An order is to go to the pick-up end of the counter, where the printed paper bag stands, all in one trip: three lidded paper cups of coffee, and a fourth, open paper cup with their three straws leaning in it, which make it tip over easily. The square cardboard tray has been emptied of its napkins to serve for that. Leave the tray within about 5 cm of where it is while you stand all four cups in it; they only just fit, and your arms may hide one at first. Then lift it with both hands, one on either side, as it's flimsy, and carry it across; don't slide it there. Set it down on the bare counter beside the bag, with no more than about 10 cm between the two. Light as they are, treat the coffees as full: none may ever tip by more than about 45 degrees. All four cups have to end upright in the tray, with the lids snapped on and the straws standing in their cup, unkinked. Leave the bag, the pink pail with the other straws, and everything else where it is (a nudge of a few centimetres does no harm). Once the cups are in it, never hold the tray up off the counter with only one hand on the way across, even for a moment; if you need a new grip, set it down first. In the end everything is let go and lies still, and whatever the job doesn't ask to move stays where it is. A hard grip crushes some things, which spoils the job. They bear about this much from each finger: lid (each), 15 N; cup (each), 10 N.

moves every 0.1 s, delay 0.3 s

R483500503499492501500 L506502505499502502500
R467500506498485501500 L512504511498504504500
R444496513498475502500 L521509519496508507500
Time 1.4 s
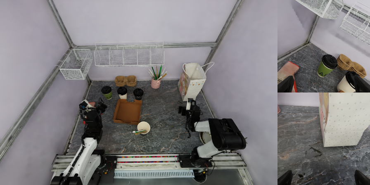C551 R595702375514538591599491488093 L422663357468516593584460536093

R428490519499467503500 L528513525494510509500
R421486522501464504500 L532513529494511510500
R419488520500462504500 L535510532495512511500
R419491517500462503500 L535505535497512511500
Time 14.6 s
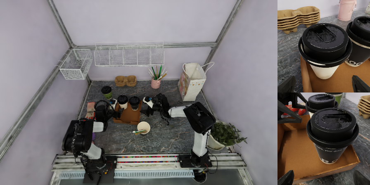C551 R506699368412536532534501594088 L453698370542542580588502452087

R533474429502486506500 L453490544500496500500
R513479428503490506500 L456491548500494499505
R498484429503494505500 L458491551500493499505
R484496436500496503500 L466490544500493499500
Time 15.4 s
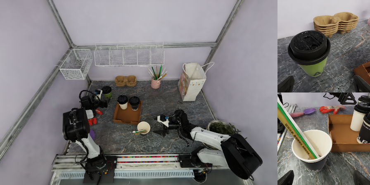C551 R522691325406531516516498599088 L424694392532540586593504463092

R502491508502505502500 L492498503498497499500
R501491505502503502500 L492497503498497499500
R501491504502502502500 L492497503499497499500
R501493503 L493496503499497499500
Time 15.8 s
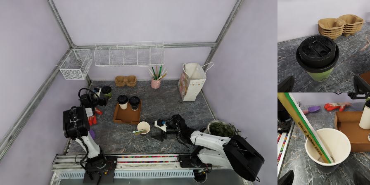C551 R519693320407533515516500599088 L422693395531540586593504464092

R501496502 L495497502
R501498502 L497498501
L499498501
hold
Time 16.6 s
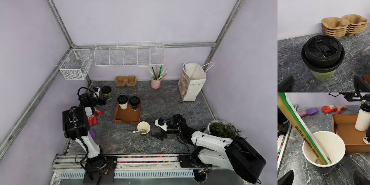C551 R520691321407531518519499598088 L420693395529541586594502467092

hold
L500498500
hold
L501498500
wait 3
L501498500
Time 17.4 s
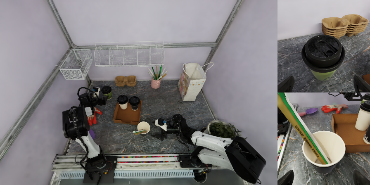C551 R520691321407532518519499598088 L420693395529541586594502467092

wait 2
R491501504502501503500 L502503508502500501500
R483502508505502505500 L504508517503500502500
R477510509504502504500 L506517525
R476514508503503503500 L509528529
R475515508503503502500 L510531526498499499500
R474514508502503502500 L508527524
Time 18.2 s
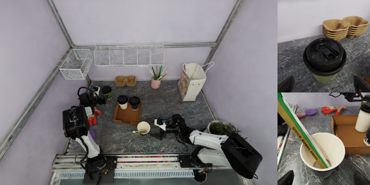C551 R517692322406530518518499598088 L419692398529539587594504467092

R475512507502503502500 L506519521
R478511505501502501500 L506516518499499500500
R486506504 L504514511
R492502503 L503513506
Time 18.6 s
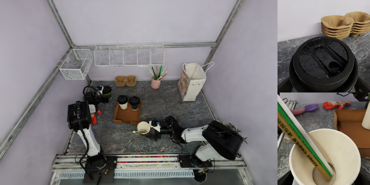C551 R510700323407532516517500598088 L423699406529540587594504466092

R497500502501503501500 L502513502
R498501501 L502513501497499499500
R498502500 L502513501497499499500
R498502500 L502513501497499499500
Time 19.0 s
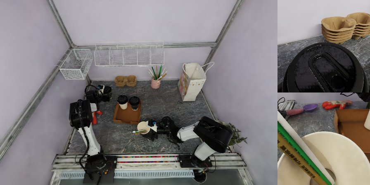C551 R506702324407532517518500598088 L424700409529539587594505467092

R499503499 L502512501
R500503500 L501508500
R501503499 L500502500
R501502499
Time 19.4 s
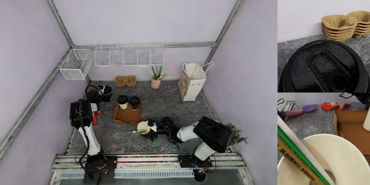C551 R505702324407531518519499598088 L424702409529541587594504467092

R501502498
R502503498
R502503498
R502503498
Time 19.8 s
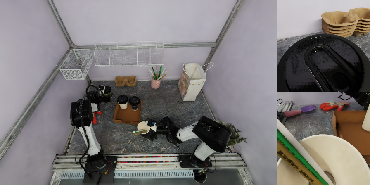C551 R505702324407531519520499598088 L424703409528542586595503468092

R502503498
R501502499
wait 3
R500500499500499500487 L500499500500500500483
R500500499500499500487 L500499500501500500483
R500500500500499500492 L500499500501500500491
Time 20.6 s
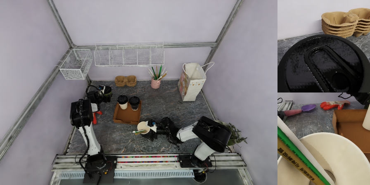C551 R505702324407531519520499598088 L424703410528541587595503468092

hold
hold
hold
hold
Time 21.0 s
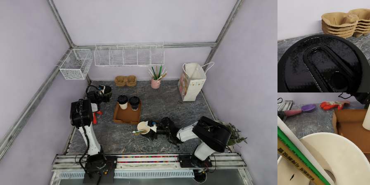C551 R505702324407531519520499598077 L424703410528541587595504468076

L500502499
L500502499
L501502499
L501503499
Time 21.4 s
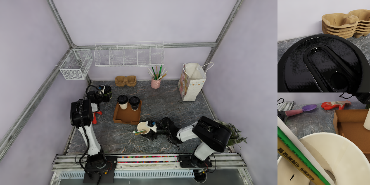C551 R505702323407531518519500598077 L424703410528540587595504468076

L500503499
L500503499
L501503499
L501503499
L500503499
L500502499
L501502499
L500502499
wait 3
R502497498498501497500 L502489495498502499500
R504495497496501495500 L505477490496502499500
R500483497496501495500 L513466470498506499500
R495471499497501497500 L520456451500509500500
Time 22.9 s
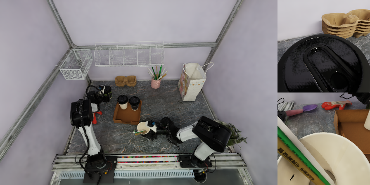C551 R505702323407532518518500598077 L424703410528541587595504468076

R481457503500500500500 L525458435501511500500
R472451503502499501500 L527465430501513500500
R469458516502499501500 L528473428499514500500
R471466529501500502500 L530478427498515499500
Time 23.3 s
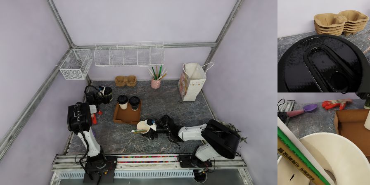C551 R504697323408535516518502598077 L429697399533544584593500463076

R476482543501502501500 L535475429500518500500
R480495549500502500500 L538472431501520500500
R484503549 L546481441503523501500
R484502546501501502500 L553493449504526501500
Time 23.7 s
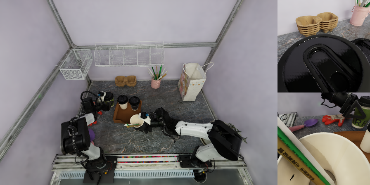C551 R493682329406531515516499599077 L437688377543543579588500452076

R485501536502500502500 L552511461501524500500
R487500529502499503500 L546518470499521500500
R492496517503499503500 L527509482500513500500
R496493509503499503500 L513501491502508500500
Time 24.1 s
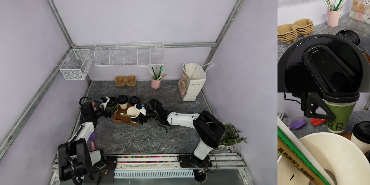C551 R487685346408534518520501598077 L450682361558541570576504435076

R498491503503499503500 L505496496502504500500
R497490502503499503500 L504496497502503500500
R498490502503499503500 L503496497502503500500
R498490503503499503500 L503496497502503500500
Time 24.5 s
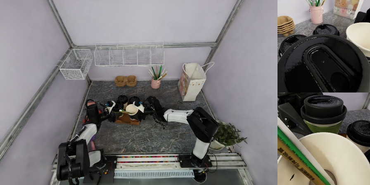C551 R485687351408534518520501598077 L459686356567542562567502426076

R498491503503499503500 L503496497
R498492503503500502500 L502497498
R499494502 L501497499
R499497501 L501497499
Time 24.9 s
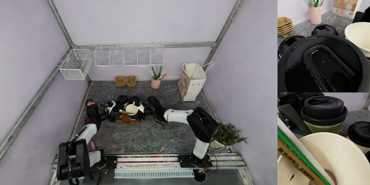C551 R485686351407533518519501598077 L459686355568541561566503425076

R500498501 L500497500
R500498501 L500498500
hold
hold
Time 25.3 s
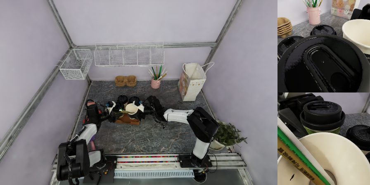C551 R485685351407532518519499598077 L460686355568541560565503424076

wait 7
R499505501501500502500 L499505504503499500500
R498511502503500503500 L499510506506499501500
R499524502502500503500 L499521505505499501500
R501541499 L500532502
R503550496497500498500 L500533501
